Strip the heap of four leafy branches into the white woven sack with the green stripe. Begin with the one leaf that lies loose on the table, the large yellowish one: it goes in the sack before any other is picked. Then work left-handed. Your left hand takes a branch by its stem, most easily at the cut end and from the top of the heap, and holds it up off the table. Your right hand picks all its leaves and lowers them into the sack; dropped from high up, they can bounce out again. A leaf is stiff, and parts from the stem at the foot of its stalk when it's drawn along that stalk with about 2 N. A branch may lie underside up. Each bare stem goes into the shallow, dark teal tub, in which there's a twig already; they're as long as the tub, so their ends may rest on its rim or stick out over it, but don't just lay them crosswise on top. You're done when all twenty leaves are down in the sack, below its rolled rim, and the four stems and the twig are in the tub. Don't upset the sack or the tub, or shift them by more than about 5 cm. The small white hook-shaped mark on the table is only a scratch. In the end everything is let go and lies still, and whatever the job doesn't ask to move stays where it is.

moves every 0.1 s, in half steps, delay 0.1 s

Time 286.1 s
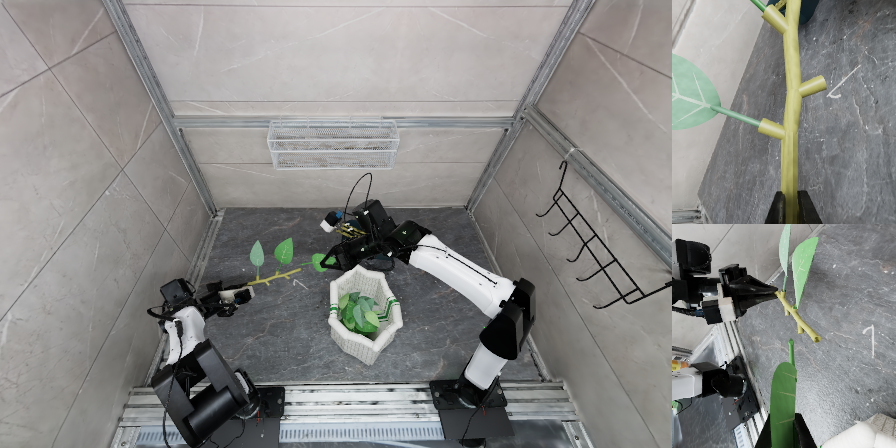C550 R491659350419558499540557572010 L431693352553546571530568433008

R514500503505502493491 L496512496492494499492
R512498505506504495491 L498508496494496499492
R508496505506504497491 L502504496
R505496506 L504502496
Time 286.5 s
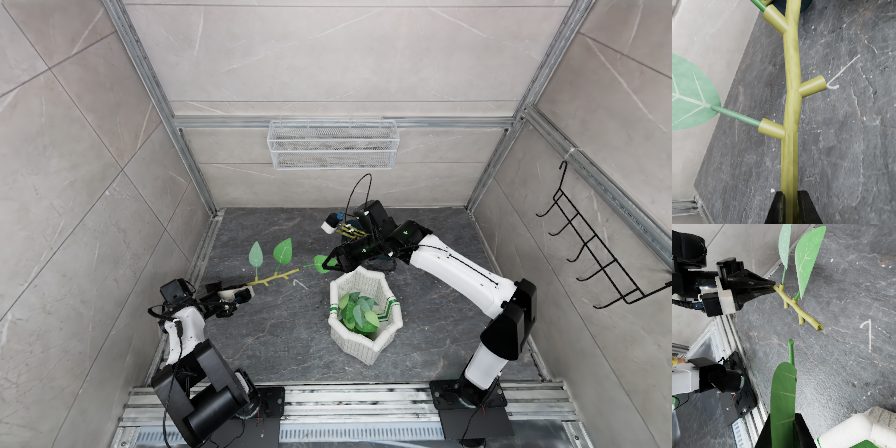C550 R492660350420560500542555572010 L430694352550550571531566432008

R503500506 L504502498
R500504504 L506502497
R498504502 L504502498
R498504500 L504502498
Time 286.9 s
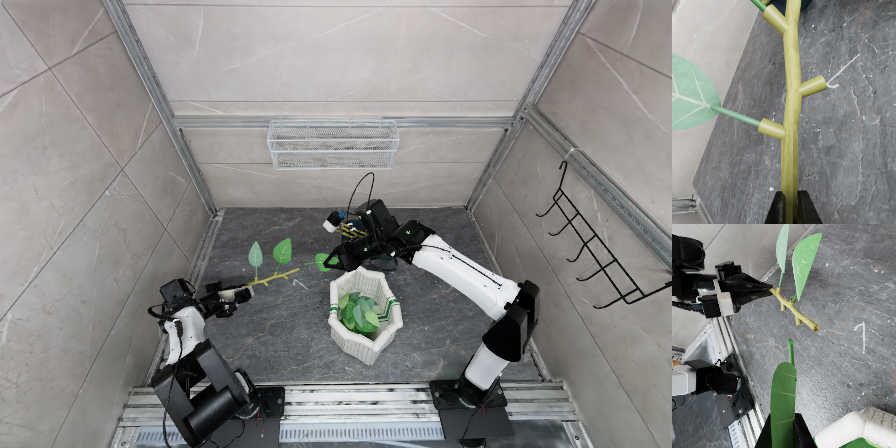C550 R493659350420560502543554573010 L430694352550550571532566432008

R498504500 L504500498
R498504500 L504500498
R498504500 L504500498
R498504500
R498504500
R498504500
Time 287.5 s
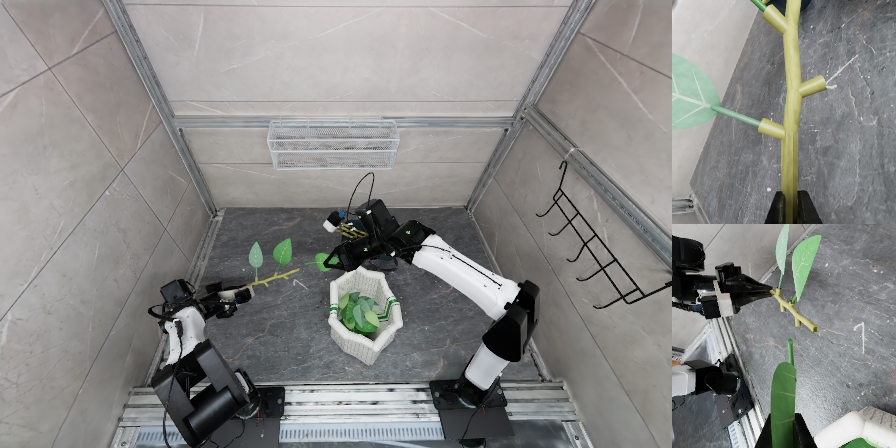C550 R493659350420560502543554573010 L430694352550550571532565431008

hold
R517512490505502493491
R539520483513506485491
R556522473520510478491 L521482490508508505492
R564512470526510478491 L545466482513514513492
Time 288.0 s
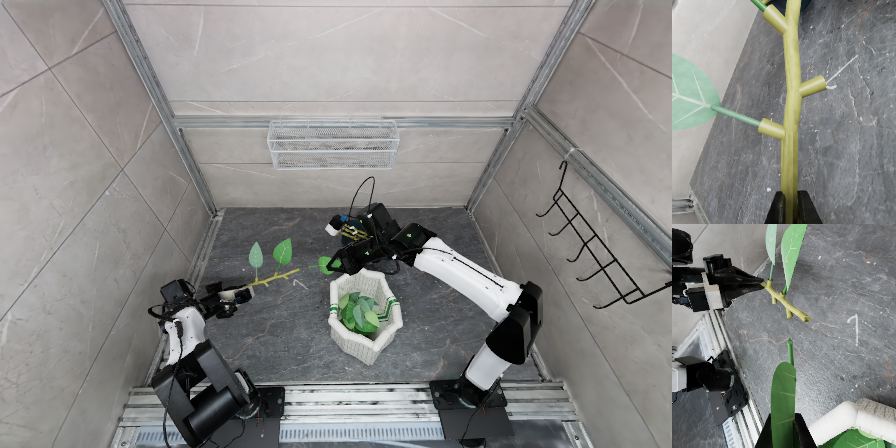C550 R498663349424565506548549573010 L430694351550550571532566431008

R565512468526510476491 L560454475520518518492
R565524468526510472491 L566452472520520518492
R566536472523512468491 L552466473513516515492
R566544474523512466491 L542478478509514513492
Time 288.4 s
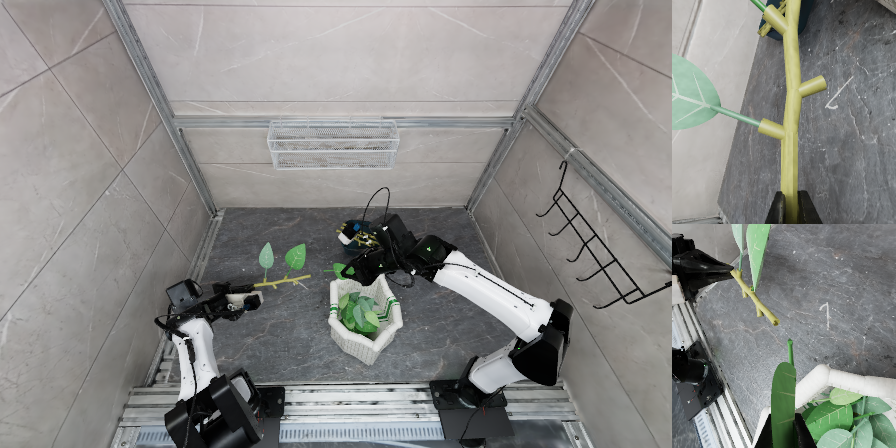C550 R506663344430569517554536576010 L439686348552546572519576437008

R564548478525514464491 L531488483505510510492
R563552480525514464491 L523492488503508510492
R555558487525514464491 L515496491501504508492
R550564496527516463491 L512498495501504508492
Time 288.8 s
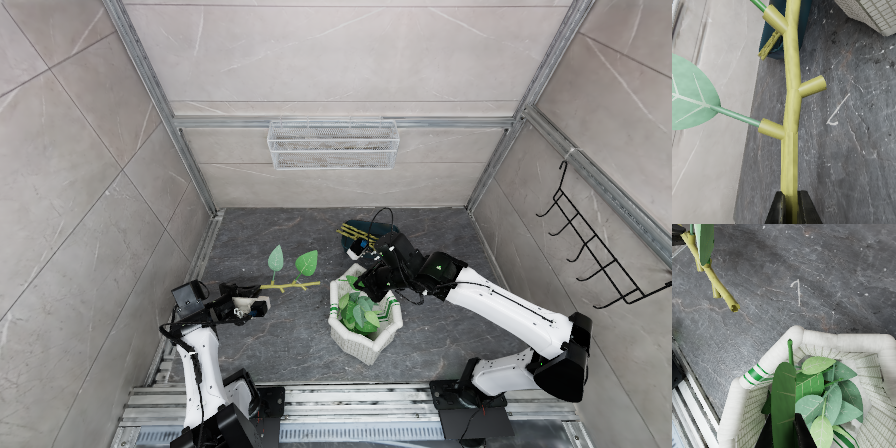C550 R515672339444577529563517576010 L445682344555545570511579440008

R539568505527516463491 L508498497503502508492
R529568511527516467491 L504498500501500508492
R518562519528516471491 L500500500501500506492
R510562523528516473491 L496502502
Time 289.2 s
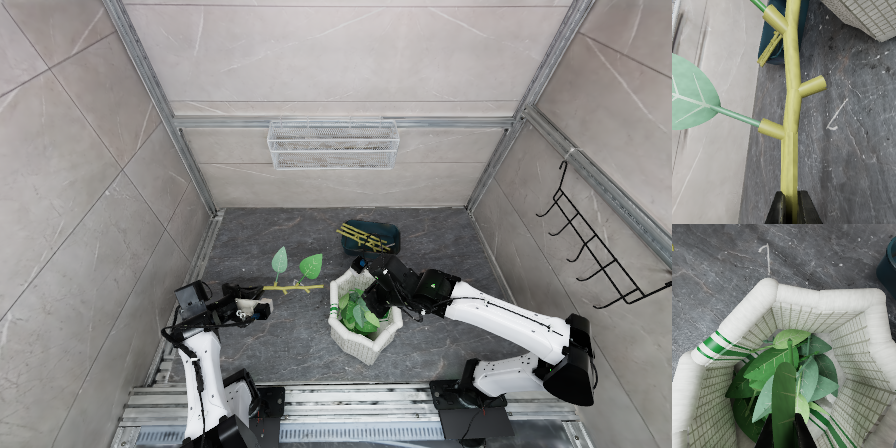C550 R521684338460583540568497574010 L447681343555545570509581441008

R504562526526514474491 L494504505
R502568526524516474491 L494502505
R504560524520516476491 L494502505
R506548520518514480491 L495502507
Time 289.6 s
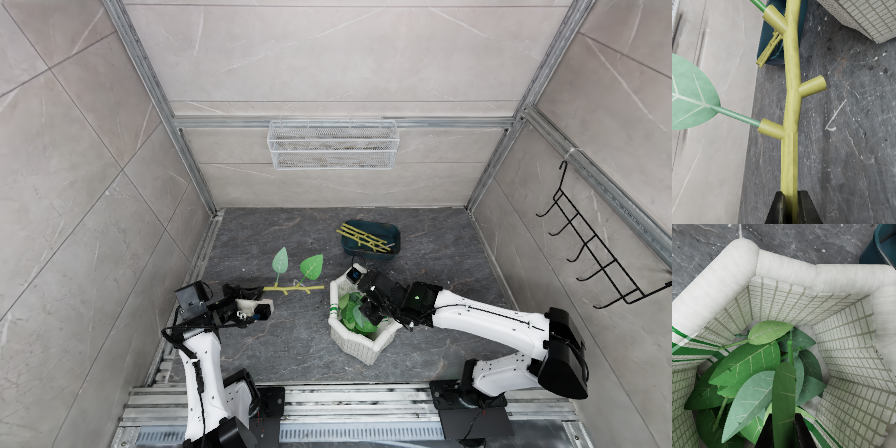C550 R521693339471583548568483571010 L447681343556545570509580441008

R504526518515512489491 L495502507
R505514514511510493491 L496500504
R505506508508508495529 L496496504
R504506504506506495529 L498496504
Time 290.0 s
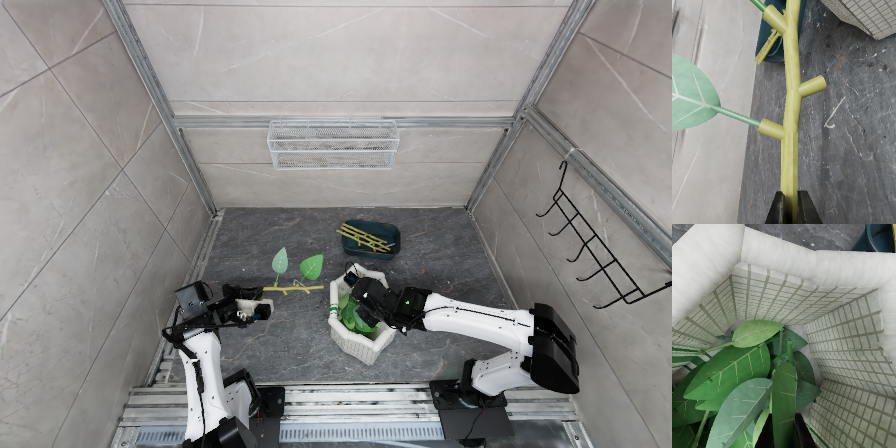C550 R521696341476581553570476568012 L447682343554546570508580441008

R491482509494500503522 L498494504
R475458512485494509500 L498494504
R473456512485494509500 L498494504
R469446513481490514500 L498494504
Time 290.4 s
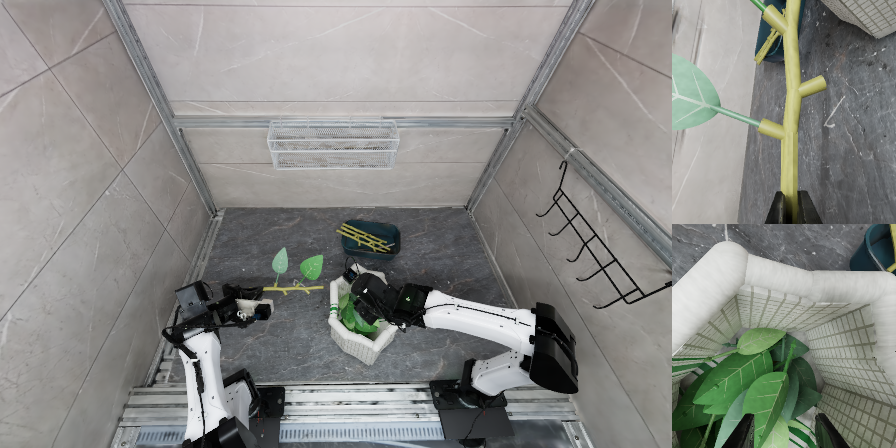C550 R518690344470580552571482568037 L447682343554547570508580441008

R472452504475486510500 L498494502
R474456502473484508500 L498496502
R466446503473482512500 L500496500
R466446497469480515500
